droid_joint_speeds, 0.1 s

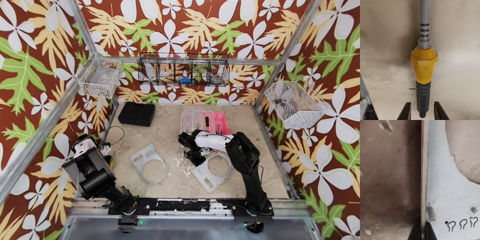R joints 48 121 85 -63 -2 101, 223 -42 18, -15 -11 -98, -79 -58 19, 2. L joints 40 90 54 -55 -2 40, 181 470 60, -4 0 -100, 0 -100 0, 27. Camera -127 65 865, 63 -1 -77, 0 -100 1

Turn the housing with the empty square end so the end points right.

[0.21, -0.23, -0.03, -0.21, 0.09, -0.46, 1.00, -0.55, -0.30, 0.05, -0.29, 0.23, -1.19, 0.73]
